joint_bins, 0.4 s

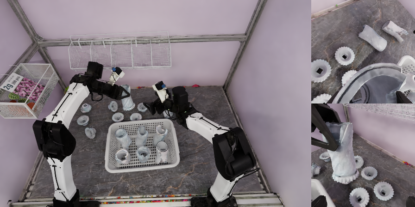R joints 22 98 66 16 -29 -3, 443 -40 243, 60 76 -26, 77 -63 -9, 88. L joints -12 119 119 -56 37 13, 481 100 247, 32 -68 -66, -66 -65 36, 55. Camera -116 -50 876, 64 -1 -77, -3 -100 -1

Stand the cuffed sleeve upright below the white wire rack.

116 114 128 87 143 123 255 138 105 93 158 105 128 41
